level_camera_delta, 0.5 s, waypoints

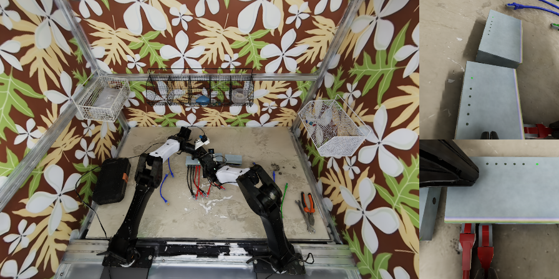R -3 863 524, -4 77 63, 100 0 7, 6. L -27 848 606, 87 49 -8, 6 -26 -96, 0. Camera 886, -1 76 65, 100 2 0

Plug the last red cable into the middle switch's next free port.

R501501503499500499494 L494527495494498507500
